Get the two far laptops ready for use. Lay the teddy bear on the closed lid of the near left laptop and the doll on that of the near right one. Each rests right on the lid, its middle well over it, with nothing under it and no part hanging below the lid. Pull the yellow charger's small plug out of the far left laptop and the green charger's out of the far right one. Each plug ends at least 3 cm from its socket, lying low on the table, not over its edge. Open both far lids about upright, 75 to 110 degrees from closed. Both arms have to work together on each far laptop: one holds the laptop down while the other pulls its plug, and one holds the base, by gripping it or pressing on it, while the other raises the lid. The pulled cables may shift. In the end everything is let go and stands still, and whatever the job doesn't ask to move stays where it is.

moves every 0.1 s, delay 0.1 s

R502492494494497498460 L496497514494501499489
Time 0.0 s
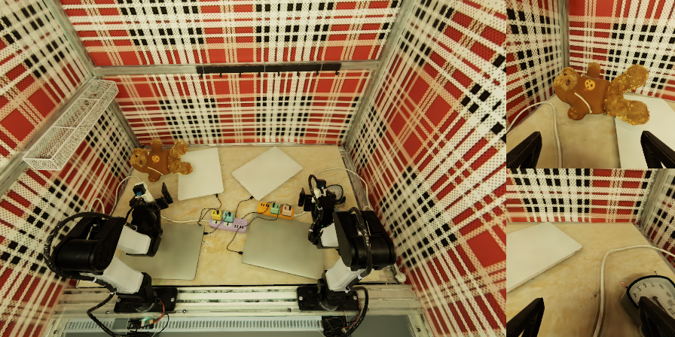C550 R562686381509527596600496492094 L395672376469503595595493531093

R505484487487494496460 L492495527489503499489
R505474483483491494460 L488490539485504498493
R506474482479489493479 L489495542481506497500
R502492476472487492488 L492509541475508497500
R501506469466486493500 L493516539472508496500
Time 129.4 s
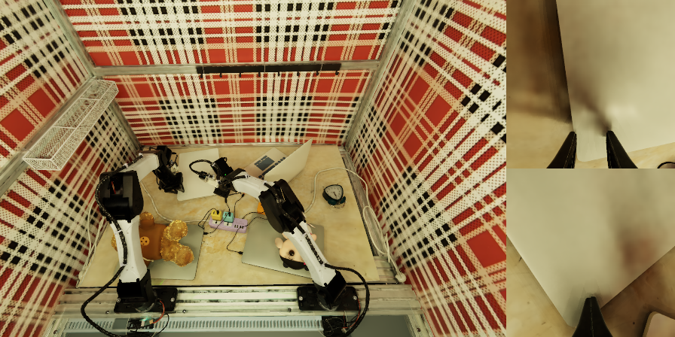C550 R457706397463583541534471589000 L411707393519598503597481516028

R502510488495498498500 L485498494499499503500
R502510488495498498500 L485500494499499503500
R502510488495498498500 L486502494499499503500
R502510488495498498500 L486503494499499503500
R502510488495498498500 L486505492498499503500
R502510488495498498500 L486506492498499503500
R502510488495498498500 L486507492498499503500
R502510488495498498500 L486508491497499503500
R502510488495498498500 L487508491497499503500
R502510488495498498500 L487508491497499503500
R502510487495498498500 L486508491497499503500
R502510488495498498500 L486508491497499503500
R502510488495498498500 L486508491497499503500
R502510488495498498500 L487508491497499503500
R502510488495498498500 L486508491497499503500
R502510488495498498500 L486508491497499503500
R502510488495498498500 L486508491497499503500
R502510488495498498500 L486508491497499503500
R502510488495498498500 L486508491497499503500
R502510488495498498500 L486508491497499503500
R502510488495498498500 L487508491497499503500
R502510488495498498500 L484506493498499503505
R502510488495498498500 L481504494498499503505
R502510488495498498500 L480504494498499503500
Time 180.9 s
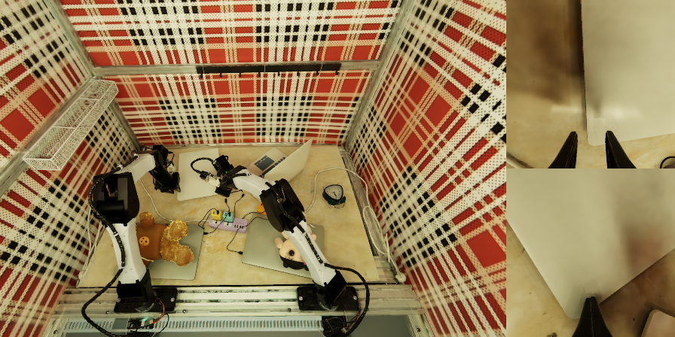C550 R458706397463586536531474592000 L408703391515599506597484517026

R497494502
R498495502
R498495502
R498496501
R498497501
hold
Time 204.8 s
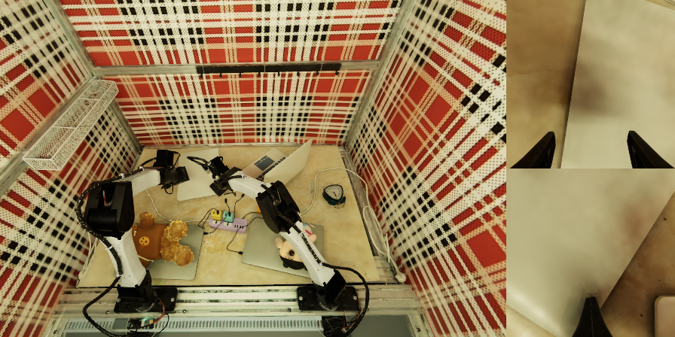C550 R457706401471584547570485570000 L411698406500584554593480532068

R503482505497527507500 L494512475487495501500
R503482506497527507500 L494514477490497502500
R502481507498527507500 L495514482492498502500
R502484507500521506500 L495516484493498502500
R502486505501514504500 L495519484494498502500
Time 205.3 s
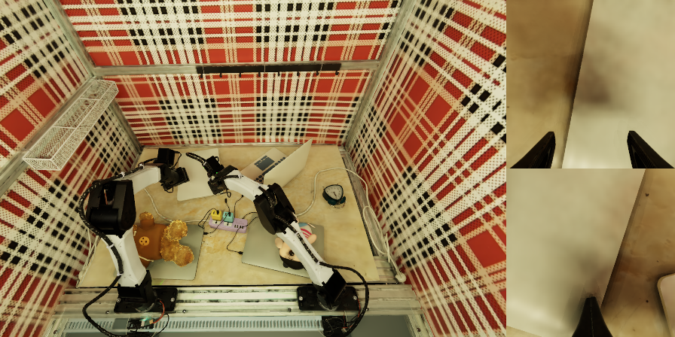C550 R457706402480586548587494548000 L411700403499588547592482536068

R502489505502509503500 L496522484494498502500
R502492505503506501500 L497524485494499502500
R502494504503505501500 L498521488495499502500
R502496504503504500500 L498518490495499502500
R502497504503503500500 L498516490496499502500
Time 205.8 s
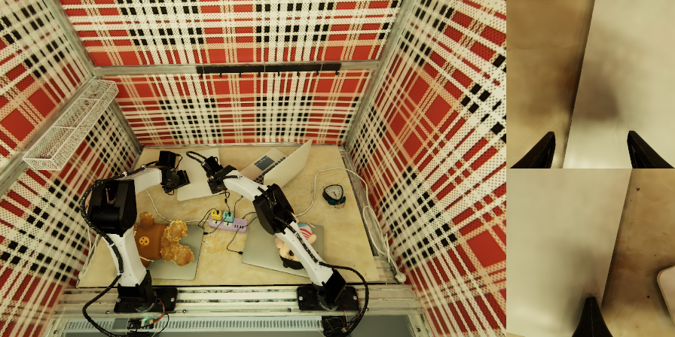C550 R457706402481585549591496542000 L411704402499589545592483537068

R502498504502503500500 L498515489496499502500
R502499503 L497514489496498502500
R503501501 L497514489495498502500
R504503501500502499500 L496513489495498502500
R505505499 L496512488495499503500
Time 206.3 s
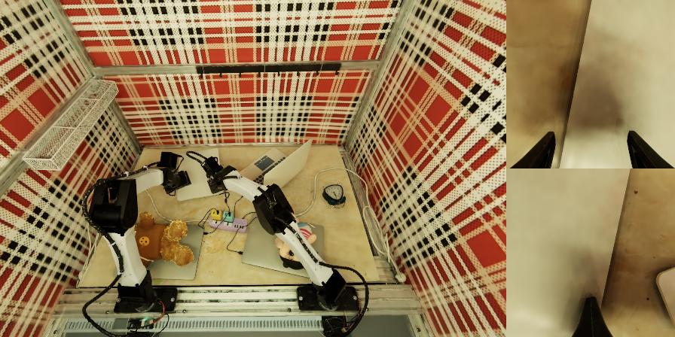C550 R457706403481585550591496541000 L412705402499589545591483537068

R505505498 L496511489496499503500
R505505498499502498500 L496510489496499502500
R506505497498502498500 L496509490496499502500
R506505497498502498500 L497506493497499501500
R506505497498502498500 L498504495
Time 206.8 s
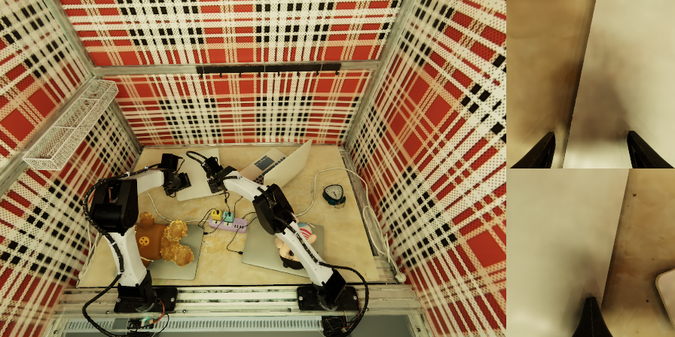C550 R457706403481584551591496541000 L411707401497590544591485537068

R506505497498502498500 L498504495
R506505497498502498500 L499503495
R505505497498501498500 L499502497
R505505497498501498500
R505505497498501498500
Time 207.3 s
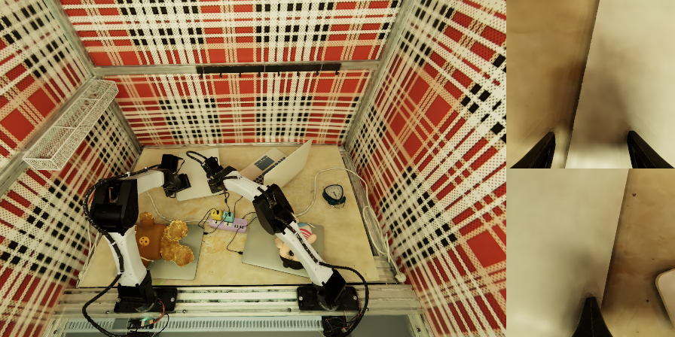C550 R457706403481584551591496540000 L411708400497591542591486538068

R506505497498501498500
R506505497498501498500
R506505497498501498500
R504506497498501498500 L504501499499499500500
R502507497498501498500 L508502499498498499500
R502508497498501498500 L511501500
R502509497498501497500 L514501501499500499500
R503509496497501497500 L517501502500502498500
R503510496497501497500 L517500503500502497500
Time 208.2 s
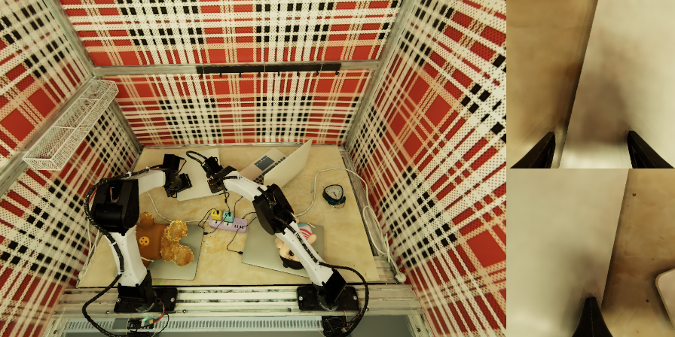C550 R457706403482584551591496540000 L412708399496591542590485540068

R503510495497501498500 L516499504501503497500
R503510495497501498500 L517499505501503496500
R503510495497501498500 L516499505501503496500
R503510495497501498500 L517498506501503496500
R503510496498501498500 L519497507502504496500
R503510495498501498500 L518497507502504496500
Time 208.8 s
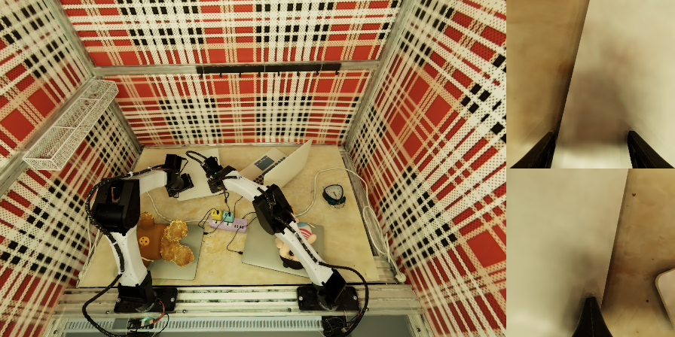C550 R457706403482584551592496540000 L414708399496591541590485541068

R503510495497501498500 L518497507502504496500
R503510496498501498500 L516497507502504496500
R503510496498500498500 L515497506502503497500
R503509496498500498500 L515497506502503497500
R503510496498500498500 L515497506502503497500
R503510496498500498500 L515497506502503497500
R503510496498500498500 L515497506502503497500
R503510495497500498500 L514497506502503497500
R503510495497500498500 L514497506502503496500
R503510495497500498500 L513498506502503496500
R503510495497500498500 L513497506502503496500
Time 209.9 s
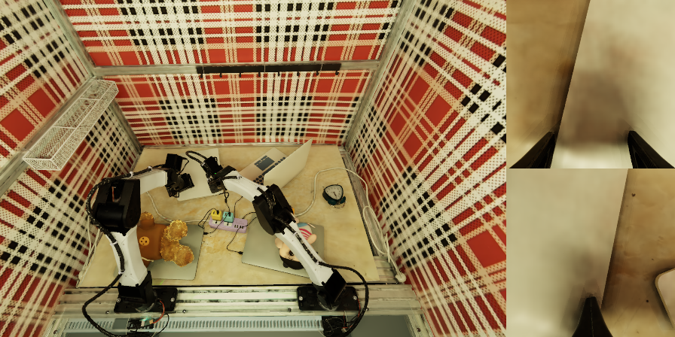C550 R456706403482584551592495540000 L414708399495591541590486541069

R503509496497500498500 L513497506502503496500
R503509495497500498500 L513497506502504496500
R503509495497500498500 L513497506503503496500
R503509495497500498500 L513498506503503496500
R503509496497500498500 L513498506503504496500
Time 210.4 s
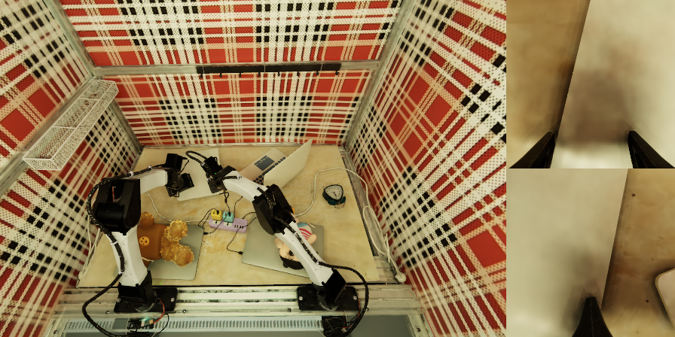C550 R456706403482584551592495540000 L414708399495591540590486541069

R503509496497500498500 L513498506503503496500
R503509495497500498500 L513498506503503496500
R503510495497500498500 L513498506503503496500
R503522489494499496500 L521494507504505494500
R503534483491498495500 L529491507506506492500
R502544478488497494500 L536487510507508490500
R502553472485496493500 L543483513509509488500
R501554472485496493500 L544479514510510488500
R501554470485495493500 L545476515510510487500
R502554469485495493500 L544473516511510487500
R503554469485496493500 L544470517511510487500
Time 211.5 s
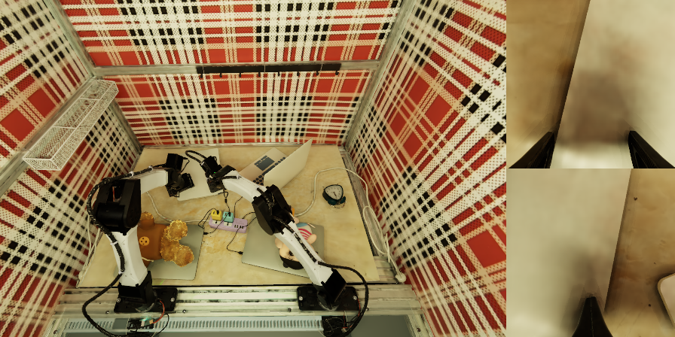C550 R455706404481584551592496540000 L414708399495591541590487542069

R503553469485496493500 L544469517511510487500
R503553469485496493500 L545467516511510487500
R503553469485495493500 L545465516511510487500
R503554469485496493500 L545464516511510487500
R503554469485496493500 L546462515511511486500
R503553469485496493500 L546460515511511485500
R503553469485495493500 L547458514511511483500
R503553469485496493500 L547455514511511482500
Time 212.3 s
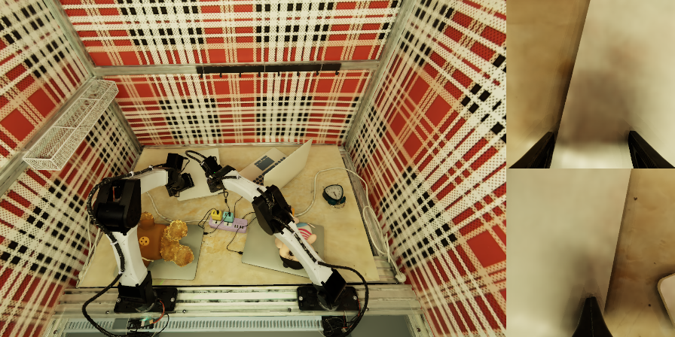C550 R456706404482584551592496540000 L414707399494591540590487542069

R503553469485496493500 L548453513511511479500
R503553469485496493500 L549450512511511477500
R503553469485495493500 L549448511511512475500
R503553469485495493500 L549445510511512472500
R503553469485495494500 L549448511511512473500
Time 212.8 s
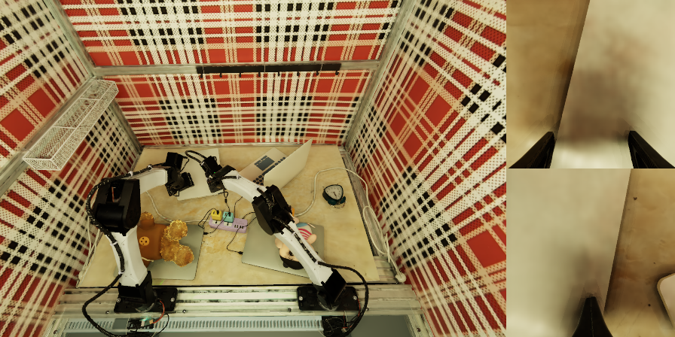C550 R456706404482584551592496540000 L414706399496591540590486542069

R502553469485496494500 L549448510511512472500
R502553469485495494500 L549448509511511472500
R502553469485495494500 L549446508511511470500
R502553469485495494500 L549444507511511469500
R502553469485495494500 L549447507510512471500
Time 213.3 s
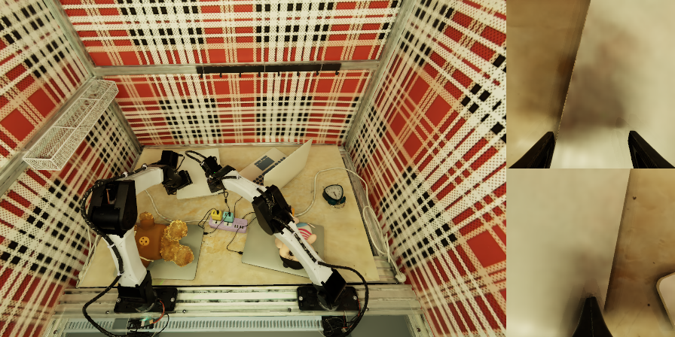C550 R456706404482584551592495540000 L414702399503591541588478542069

R502552469485495494500 L548448506510512471500
R501551469485495494500 L548448505510512471500
R501549470486495495500 L547446504510512470500
R501547471486496495500 L547444504510511470500
R501545472487496495500 L547443503510511470500
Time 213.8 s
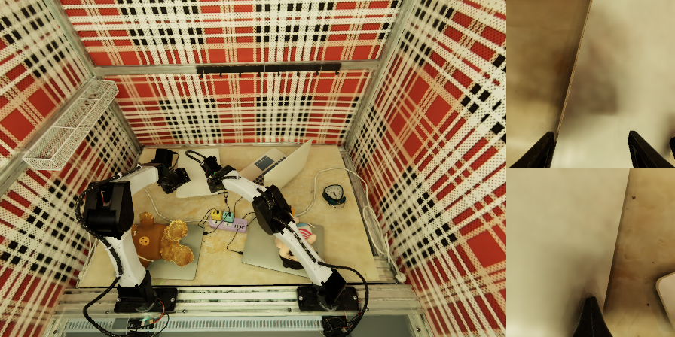C550 R456706404483584552592495539000 L415699399512590543585469542069

R501543473487496495500 L546444503510511470500
R501541474488496496500 L545443502509511470500
R500539475488496496500 L545443502509511470500
R500538476489496496500 L546442501509512470500
R500536477489496496500 L546441501510512471500
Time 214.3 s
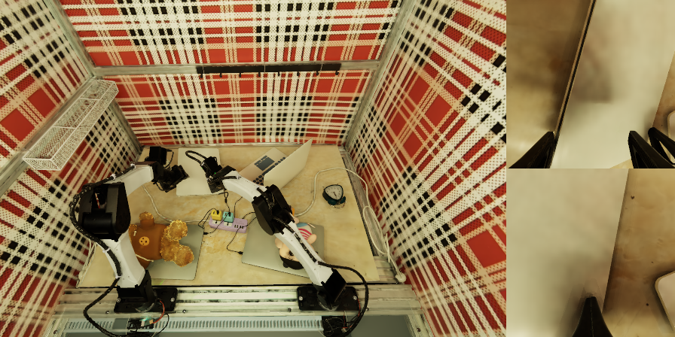C550 R456707404483584552592495539000 L415694400521587544580459543069

R500535478489497496500 L546440500510512471500
R501534478489497496500 L547440500510512472500
R500533479490497497500 L547441500510512473500
R500532480490497497500 L547442500510512473500
R500531480490497497500 L547443500510512474500
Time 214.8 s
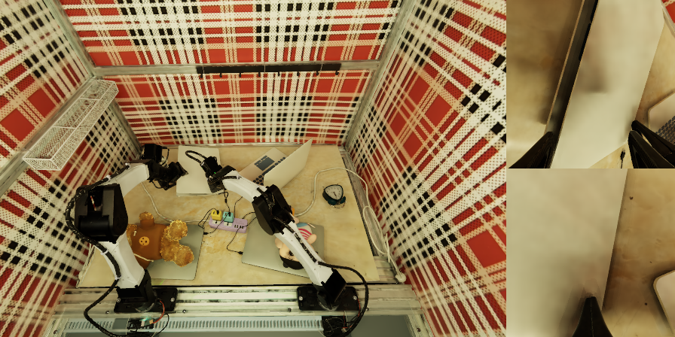C550 R456706404483584552592494539000 L416689400528584546576451544069

R501531480490497497500 L548443500510512475500
R500530480490497497500 L548445500510512476500
R500529480491497497500 L548446500510513477500
R500526482491497498500 L545452500509512479500
R500523483492497499500 L541457500508512482500
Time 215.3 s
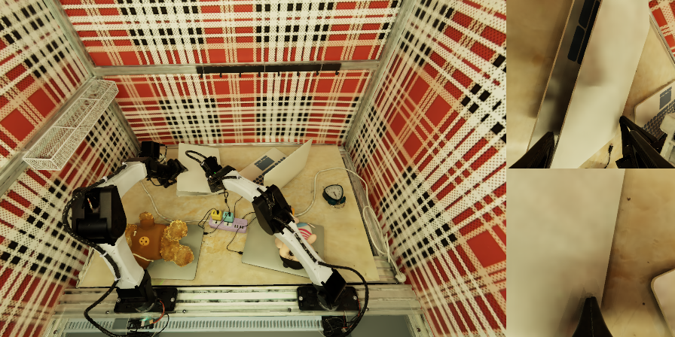C550 R457706405484583553592493538000 L417684400532582547572447544069

R499519485493497499500 L535464500508511484500
R498515486493497500500 L530470500508510486500
R495513485493497500500 L527473500508509487500
R495511486494497500500 L525475500508509487500
R495510487494497500500 L523477500508508488500
R495508487494497501500 L521480500507508488500
R495507488495497501500 L519482500507508488500
R495506489495497501500 L518484499507508489500
R495505489495498501500 L516486499507507489500
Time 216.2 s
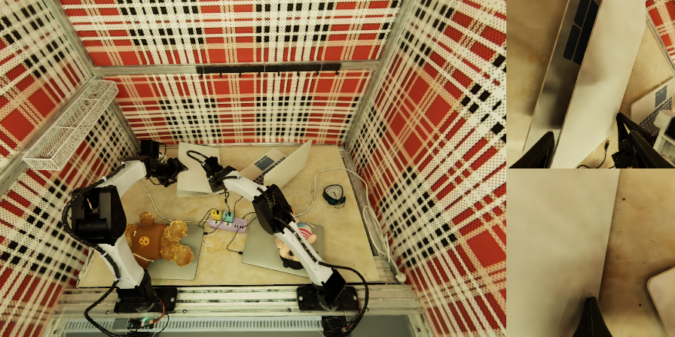C550 R458707405485583554592493537000 L418683400534582547571445544069

R495505489495497501500 L517485500507507490500
R495505489495497501500 L518483500507507490500
R495505489495497501500 L518481500507508490500
R495505489495497501500 L519481500507508490500
R495505489495497501500 L519481500507508490500
R495505489495498501500 L519481500507507490500
R495505489495498501500 L519481500507507490500
R495505489495498501500 L519482500507507490500
R495505489496497501500 L519481500507508490500
R495505490496497501500 L519481500507508490500
R495505489495497501500 L519481500507508490500
R496505489495497501500 L519481500506507490500
R495505489495497501500 L519481500506507490500
R500500500500500500500 L500500500500500500500
hold
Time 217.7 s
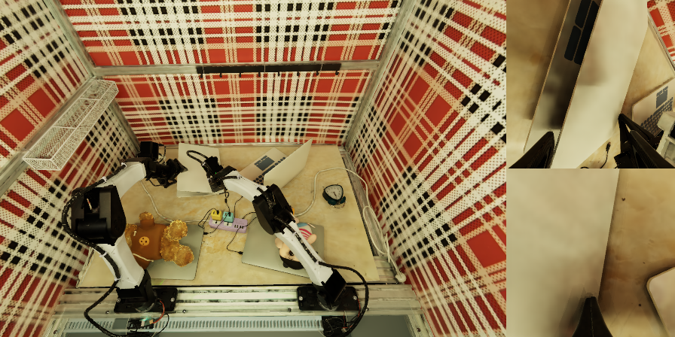C550 R458706405485583554593493537000 L417684400534581547571445545069

hold
L503495500
R499501498 L505490500502502497500
R498501498 L505490500503502497500
R498501498 L505490500502502497500
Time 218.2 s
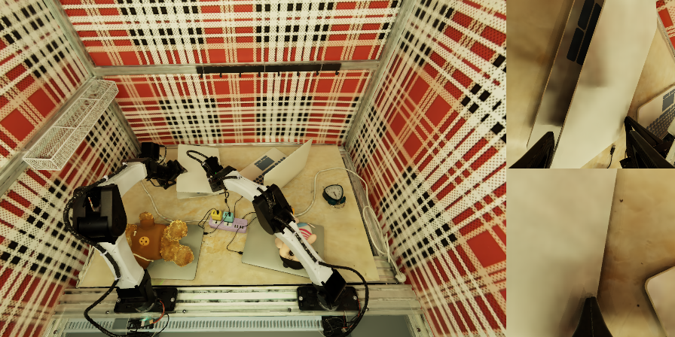C550 R458706406486583555593492537000 L416686400531583546571447547069

R498510493495497501500 L513489497502509494500
R497520487490495500500 L521488494502516490500
R496526483488494500500 L524489490501520487500
R495532479487493499500 L525491487499522484500
R494534477487493499500 L523495484497522482500
R494535477488493498500 L521499482496523482500
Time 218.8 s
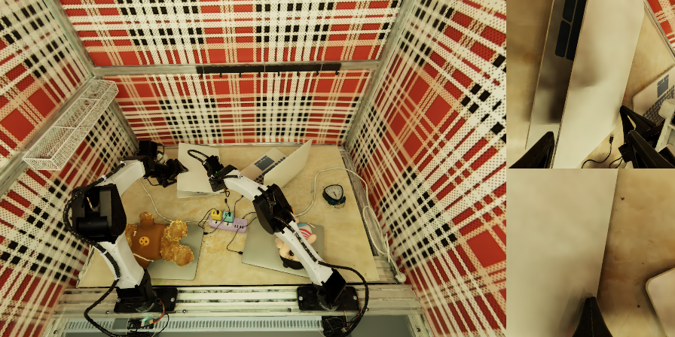C550 R458707406485584552593494537000 L418684399540581543574444536069

R493534477488493499500 L519502480495522481500
R493534477488494499500 L516503478494522482500
R493534477489494499500 L511503478493520483500
R493534477489494499500 L508504477492519484500
R493533478489494499500 L500503479493516486500
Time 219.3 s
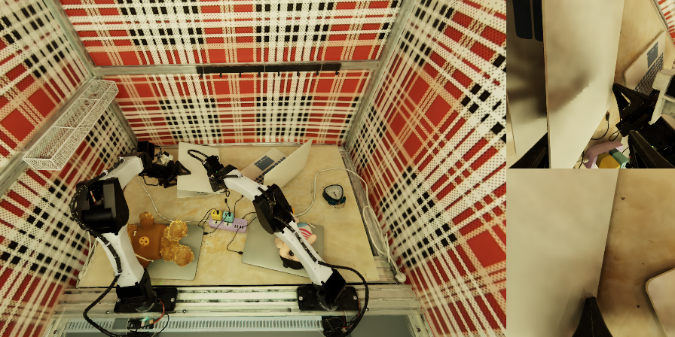C550 R458707406485584552592494538000 L422685397561574528572433520069

R494533478489494499500 L493502481493514488500
R494532479489494499500 L489503485494512490500
R494530480490494499500 L486504489495510492500
R495528481490495499500 L484506495497507494500
R496526483491495499500 L484508501499505496500
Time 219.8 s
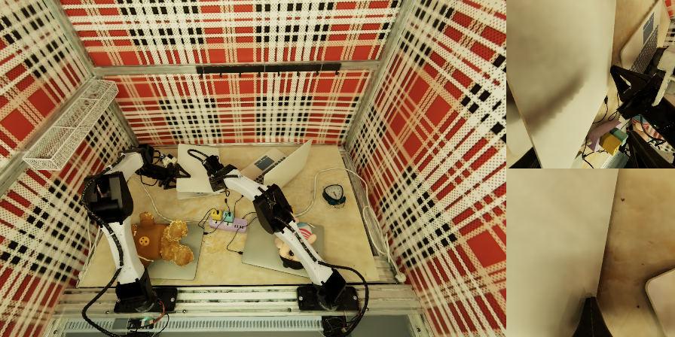C550 R458706406484584552592494538000 L422689394573567512566426513069

R496524484492495499500 L485508506501502499500
R497522486492496499500 L485507510503499500500
R498523485492496499500 L486503508503498501500
R498521486493496499500 L486505507502497502500
R498519488493496499500 L486507508502497503500
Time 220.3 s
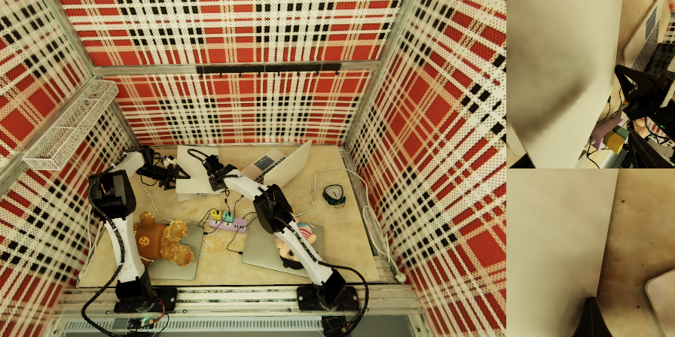C550 R458706406484584552592494538000 L421691396575566510565424512069

R498517489494497499500 L486508506501497503500
R498516489494497500500 L487509504500497503500
R499515490495497500500 L489510501499497503500
R499513491495497500500 L490510499498498503500
R499512492495497500500 L491509497498499503500
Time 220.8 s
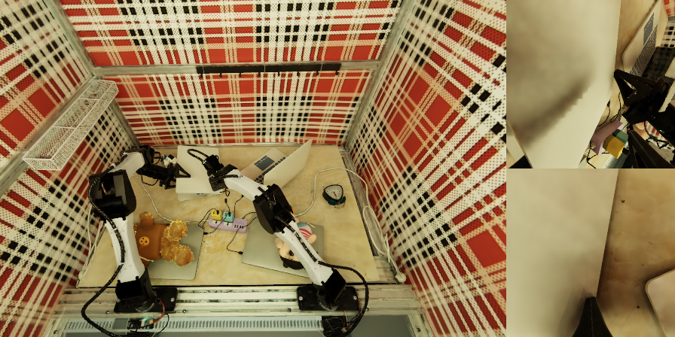C550 R458706406484583553592494538000 L421691398575565512564424512069

R499511492495497500500 L492508495497499503500
R499510493496498500500 L492506495497499503500
R499509494496498500500 L493504495497499503500
R500508495496498500500 L492504496498499503500
R500507496497498500500 L493503497499500504500
R500507495497498500500 L492503497499500504500
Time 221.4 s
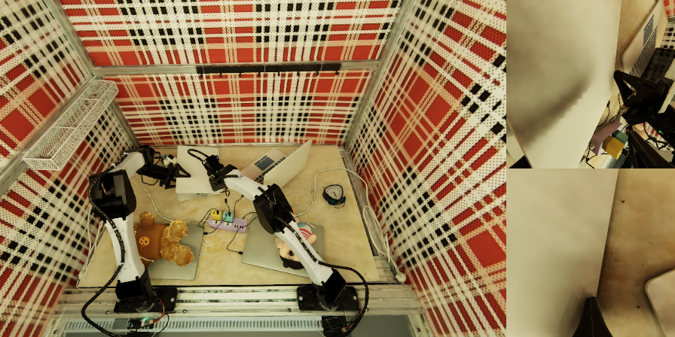C550 R458706406484583553592494538000 L421691398575565512564424512069

R500507495497498500500 L492503497499500503500
R500507496497498500500 L492502497499500503500
R500507495497498500500 L492502497499500503500
R499507495497498500500 L492502498499500503500
R500507495497498500500 L493502498500500503500
R500507495497498500500 L493502498500500503500
R500507495497498500500 L493502498
R500507495497498500500 L493502498
R500507495497498500500 L493502498499499502500
R500507495497498500500 L494502498
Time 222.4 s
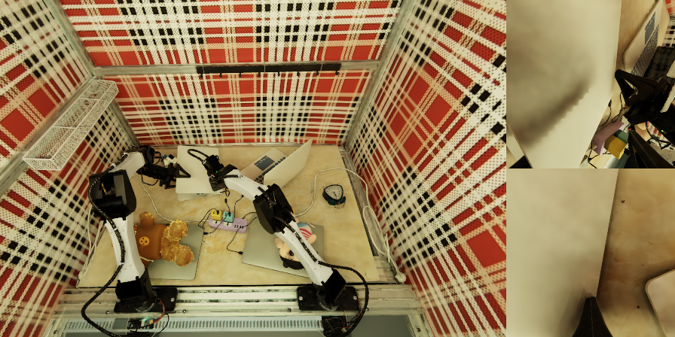C550 R458706406484583553592494538000 L421692398574566512565425511069

R500507495497498500500 L496501498
R500507495497498500500 L498500499
R500507495497498500500
R500507495497498500500
R500507495497498500500
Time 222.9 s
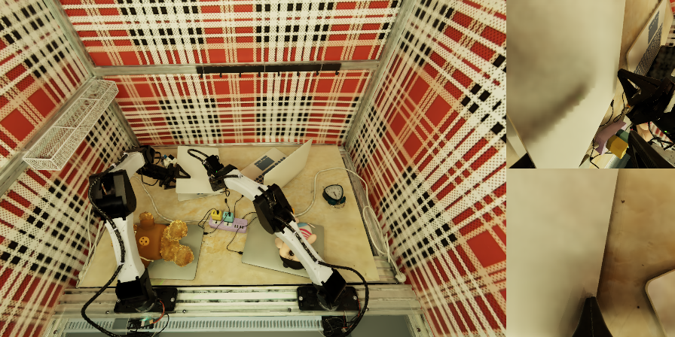C550 R458706406484583553592494538000 L421692397573567511566426511069

R500507495497498500500
R500492498501495497500
R500478500505492495500
R497468498510488493500
R494459496513485492500
R486454487517482491500
R475448481519480492500
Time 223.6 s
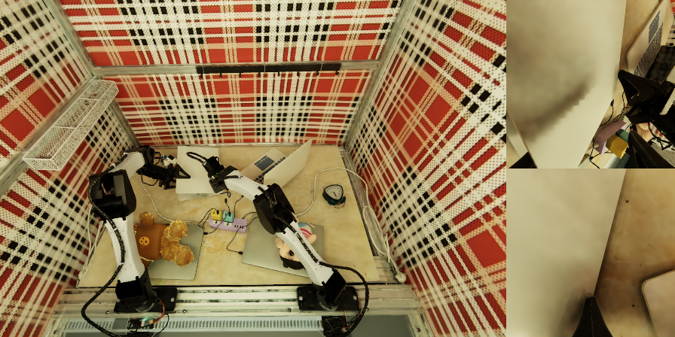C550 R459706404486583554586483548000 L420692397573567511566426512069

R467445474521478493500
R461442472521477495500
R458442471521476496500
R456442472521476497500
R454444476521476498500
